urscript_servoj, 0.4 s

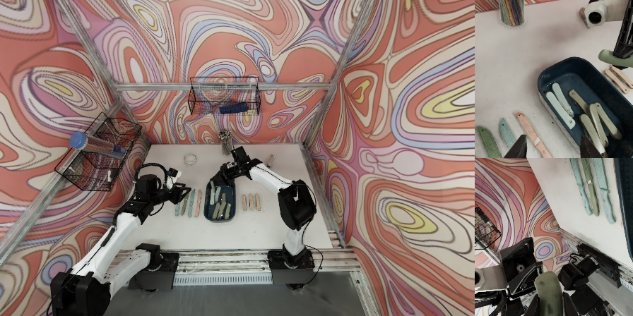R joints 32 106 81 -26 -56 72, 306 47 209, -12 90 -43, -41 -44 -80, 18. L joints -7 54 37 -20 32 6, 277 175 198, 60 -61 -51, -59 -77 23, 41. Camera -120 -68 896, 64 0 -77, -1 -100 -1
servoj([0.5565, 1.8428, 1.4093, -0.4539, -0.9793, 1.2632]) # right
rq_move(206) # right
servoj([-0.1264, 0.9464, 0.6486, -0.3454, 0.5577, 0.1069]) # left
rq_move(142) # left

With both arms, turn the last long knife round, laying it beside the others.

servoj([0.5271, 1.9071, 1.5386, -0.6565, -1.1485, 1.5256]) # right
rq_move(255) # right
servoj([-0.1675, 0.9292, 0.5355, 0.1022, 0.7410, 0.0615]) # left
rq_move(141) # left
